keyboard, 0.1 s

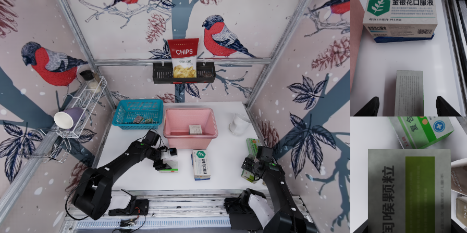R 443 823 303, 22 92 33, 84 -1 -54, 72. L -35 773 325, 66 75 0, 0 0 -100, 67. Camera 886, 0 76 65, 100 0 0

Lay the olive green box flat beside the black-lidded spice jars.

R> a1 f6 s1 x5 L> x1
